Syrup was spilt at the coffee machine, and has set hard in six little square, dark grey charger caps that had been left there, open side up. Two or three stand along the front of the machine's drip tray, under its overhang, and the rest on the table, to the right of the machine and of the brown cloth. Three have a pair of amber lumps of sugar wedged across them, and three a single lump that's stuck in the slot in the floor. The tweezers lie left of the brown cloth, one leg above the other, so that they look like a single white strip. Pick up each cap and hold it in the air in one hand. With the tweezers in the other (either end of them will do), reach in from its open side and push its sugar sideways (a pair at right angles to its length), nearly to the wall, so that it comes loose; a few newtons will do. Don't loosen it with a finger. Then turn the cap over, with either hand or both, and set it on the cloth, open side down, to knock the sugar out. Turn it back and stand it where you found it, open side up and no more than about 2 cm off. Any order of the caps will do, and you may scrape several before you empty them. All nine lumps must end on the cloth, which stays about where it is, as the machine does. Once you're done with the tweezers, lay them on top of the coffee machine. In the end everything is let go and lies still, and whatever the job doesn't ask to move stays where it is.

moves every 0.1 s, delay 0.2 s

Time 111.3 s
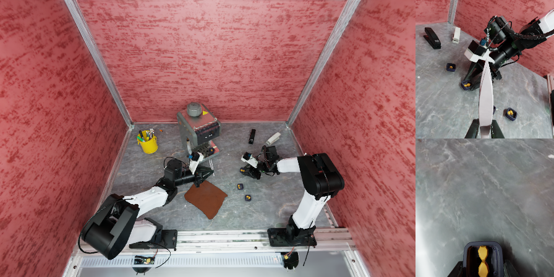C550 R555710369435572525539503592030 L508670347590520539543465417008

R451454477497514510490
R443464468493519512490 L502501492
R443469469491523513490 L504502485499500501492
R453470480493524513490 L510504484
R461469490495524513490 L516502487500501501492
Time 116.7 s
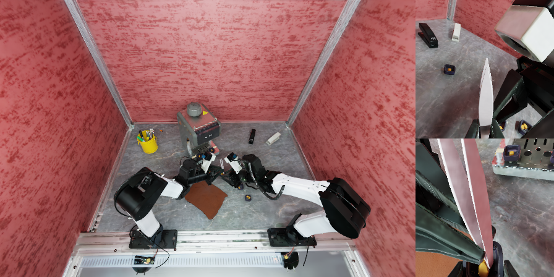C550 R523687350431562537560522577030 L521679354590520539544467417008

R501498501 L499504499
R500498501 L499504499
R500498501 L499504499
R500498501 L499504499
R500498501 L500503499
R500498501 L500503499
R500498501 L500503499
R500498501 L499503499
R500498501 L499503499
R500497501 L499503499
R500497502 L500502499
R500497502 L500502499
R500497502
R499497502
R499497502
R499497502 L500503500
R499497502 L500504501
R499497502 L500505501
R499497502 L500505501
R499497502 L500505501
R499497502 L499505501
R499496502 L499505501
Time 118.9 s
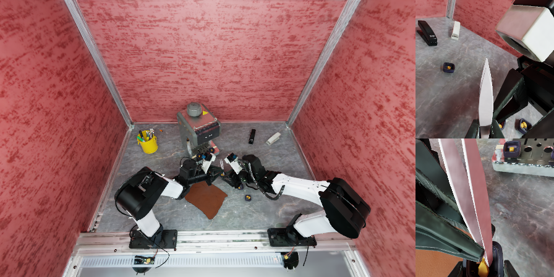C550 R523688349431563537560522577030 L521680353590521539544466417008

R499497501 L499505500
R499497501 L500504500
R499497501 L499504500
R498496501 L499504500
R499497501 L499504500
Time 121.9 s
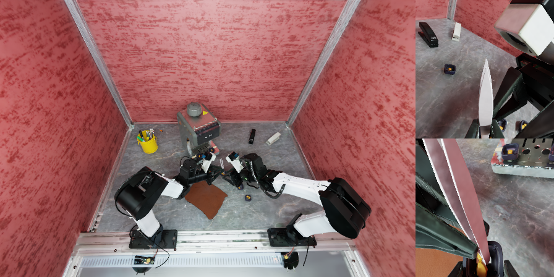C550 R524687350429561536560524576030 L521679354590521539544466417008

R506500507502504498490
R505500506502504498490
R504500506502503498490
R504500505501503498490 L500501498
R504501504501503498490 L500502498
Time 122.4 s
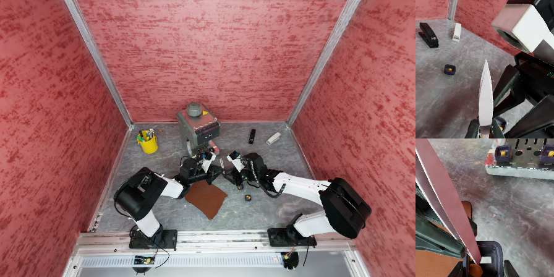C550 R525687352431561538562523575030 L521679354590521539544466417008

R504501504501503498490 L500502498
R503501504501503498490 L500502498
R503501504501503498490 L500502498
R503501504501503498490 L500502498
R503501504 L500502498
R503501504 L500502498
R503501504 L500502498
R503501504 L500502498
R503501504 L500502498
R503501504 L506500503499501499492
R503501504 L511498509498501498492
R503501503 L511491511497500495492
L508485510496500493492
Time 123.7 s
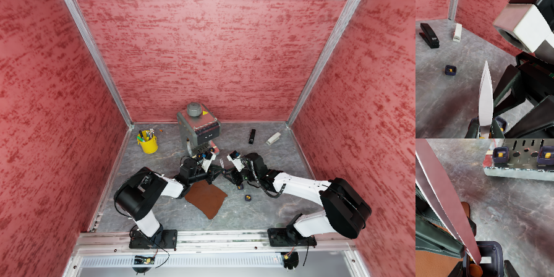C550 R526687353432561540563522574030 L522679355589521540545466417008

R497500496499498501490 L502477508495499489492
R496501495498497502490 L499469509495499485492
R496501495498497502490 L501470506498500486492
R496502495498497501490 L502472504501501488492
R498504494497497500490 L503473503504502490492
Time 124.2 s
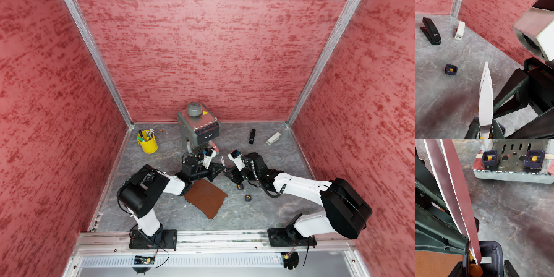C550 R527686355434561544566519572030 L523679358589521540545456422008

R498504494497497500490 L504474502506502491492
R498504494497497500490 L504474502507502491492
R498505494497498500490 L504474502508502492492
R499505495497498500490 L504474502508502492492
R499505494497498499490 L504475501508502492492
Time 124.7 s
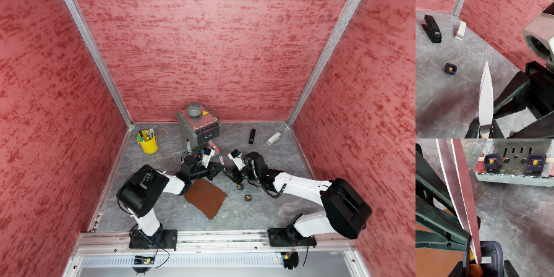C550 R527686355433560544566520573030 L522678358589521540545451425008

R499506495497498499490 L505476501508502493492
R499506494497499499490 L505477501509502493492
R500508494497499498490 L504479502508501494492
R501509494497499498490 L504480502508501495492
R501508494497499498490 L503483502507501496492
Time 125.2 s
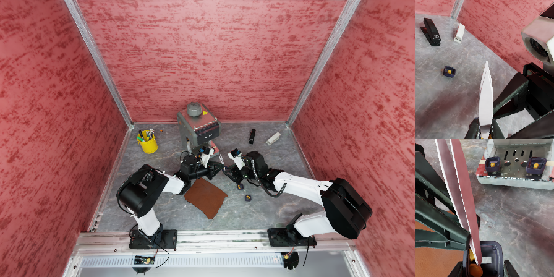C550 R526685355432559544565520573030 L522677359590518540543450425008

R501508495497499498490 L502487503506500497492
R501507495 L501490504504498498492
R500506495 L500493505503498499492
R500505496 L500497504
R500504498 L499498504
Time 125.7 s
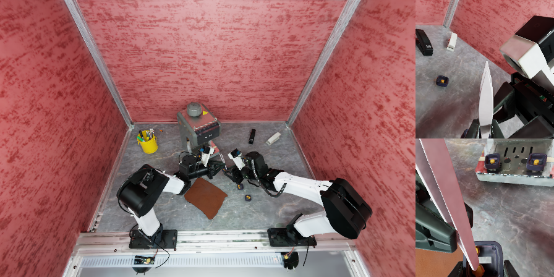C550 R527686355433561543565520573030 L523673358592512538539453421008

R500503499 L499500503
R500503499 L499501502
R500503499 L499501502
R500503499
R500502499
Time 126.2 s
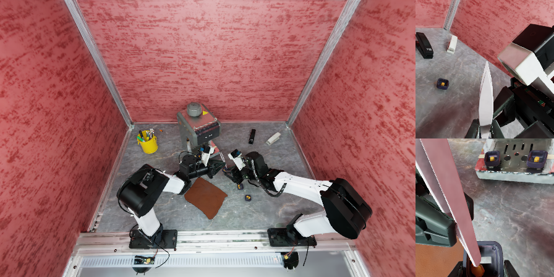C550 R527686355433561542565521573030 L523672359591511539539453421008

hold
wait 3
R500507499 L496497496
R500512500501499500490 L492493492
R512516506502495497490 L478492482501500504492
R524515514504491495490 L465495473503501508492
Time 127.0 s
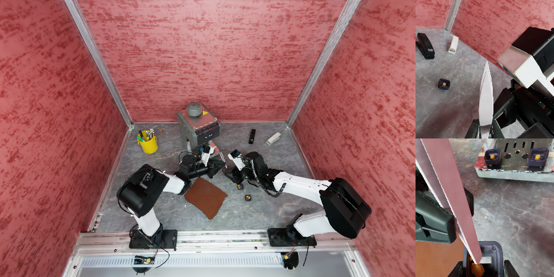C550 R527687354434562542565521573030 L523671359591511539540454421008

R542513525508484492490 L460504470502502511492
R554516529509478489490 L463512472502503513492
R555519527510474487490 L475521476499504512492
R550518524510471488490 L483525479496505511492
R533523512508473491490 L490524485494504508492
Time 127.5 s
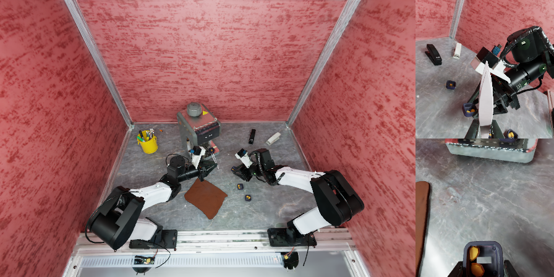C550 R543696364437568538561513578030 L511663351590512542544465417008

R520528504506478494490 L494520489495504506492
R506525495504484497490 L496516490495503504492
R499518495503489499490 L497513491496503502492
R498509498503493500490 L498511492496502501492
R498507499503496501490 L498509493497502501492
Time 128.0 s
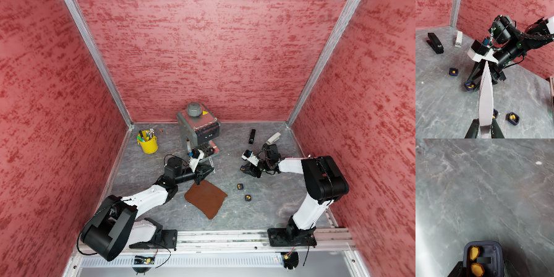C550 R555707370437572528542503590030 L508667349589520540545467417008

R499508498501497501490 L498507495
R499508498 L499503497
R499507498 L499501498
R499504498
R499502497
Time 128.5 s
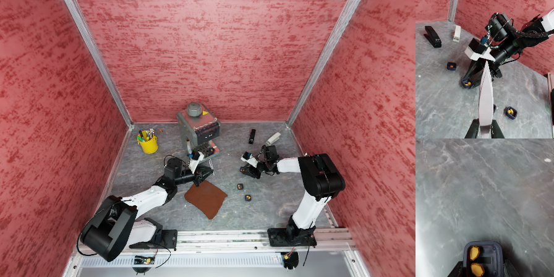C550 R555710370436572527539500592030 L508669347590522538544465417008

R499502497
R499502496499499502528
R499502497499499501528
R500501498500500501520
hold
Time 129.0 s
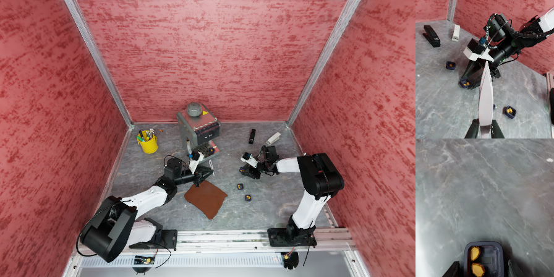C550 R555711370435572527538500592046 L508669347590522538543465417008

hold
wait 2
R502492500
R504485499
R507472497
R508459498
